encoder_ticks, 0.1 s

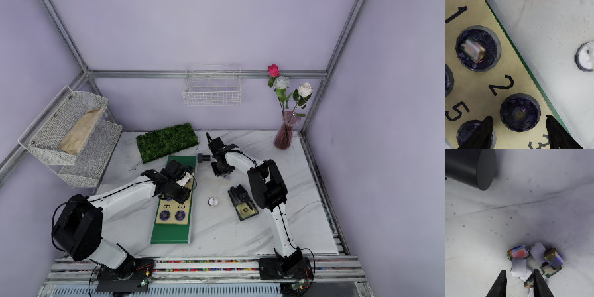R joints 30 128 100 -46 4 10, 431 -62 32, 26 9 -96, 33 -94 1, 27. L joints -33 90 58 -39 0 0, 283 118 80, 27 -18 -95, -55 -83 -1, 57. Camera -126 -59 897, 63 -1 -77, -1 -100 0
2394,3505,3184,1530,2091,2163,27,1669,3067,2711,1600,2043,2046,57

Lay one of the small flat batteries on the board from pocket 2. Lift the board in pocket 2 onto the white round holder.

2394,3505,3184,1530,2090,2163,27,1671,3068,2701,1613,2047,2048,57
